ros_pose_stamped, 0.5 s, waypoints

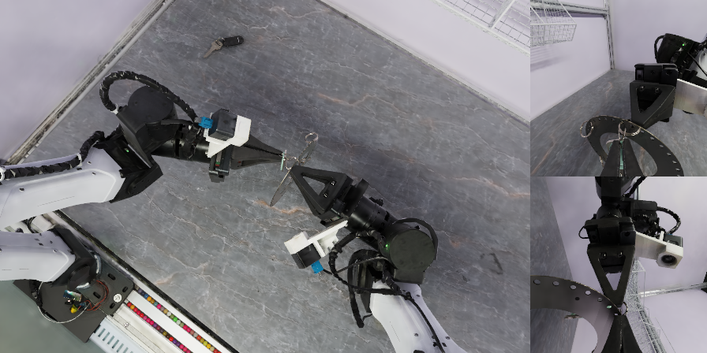R 335 63 195, -4 99 15, 6 -15 99, 2. L 335 112 197, 46 -88 -7, -89 -46 -5, 2. Camera 169 7 769, 22 16 -96, 58 -81 0
right_pose: {position: {x: 0.3347, y: 0.0625, z: 0.1947}, orientation: {x: -0.007, y: -0.652, z: -0.758, w: 0.035}}
right_gripper: {position: 0.0016}
left_pose: {position: {x: 0.3350, y: 0.1122, z: 0.1967}, orientation: {x: 0.617, y: -0.396, z: 0.591, w: 0.336}}
left_gripper: {position: 0.0018}

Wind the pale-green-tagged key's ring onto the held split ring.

right_pose: {position: {x: 0.3376, y: 0.0628, z: 0.1777}, orientation: {x: -0.037, y: -0.666, z: -0.742, w: 0.062}}
right_gripper: {position: 0.0000}
left_pose: {position: {x: 0.3358, y: 0.1124, z: 0.1985}, orientation: {x: 0.623, y: -0.383, z: 0.600, w: 0.324}}
left_gripper: {position: 0.0000}
